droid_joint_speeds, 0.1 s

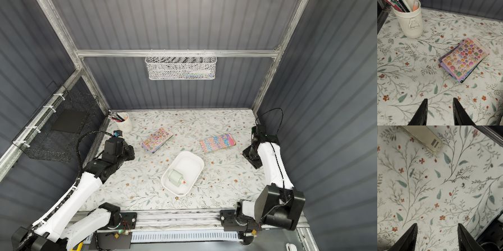R joints -13 75 63 -69 9 46, 228 -384 141, 11 -18 -98, -86 -51 0, 52. L joints -19 55 45 -32 -15 -20, 294 253 184, 76 1 -65, 10 -99 10, 29. Camera -126 -47 876, 64 -1 -77, -2 -100 0

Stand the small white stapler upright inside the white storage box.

[-0.38, -0.21, -0.15, -0.07, 0.01, 0.08, 0.44, 0.00, 0.00, 0.00, 0.00, 0.00, 0.00, 0.67]
